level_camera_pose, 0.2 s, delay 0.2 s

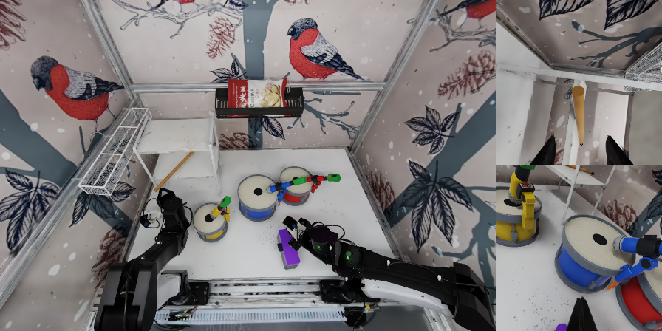R 129 708 324, -61 35 71, 63 -32 70, 0. L -344 697 445, -57 17 80, -14 -98 10, 43. Camera 879, 0 76 65, 100 0 0
R532677331439535571563468570000 L414674361443517580486402510043

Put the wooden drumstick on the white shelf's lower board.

R532677331439535571563467570000 L414675361442517580485402511044
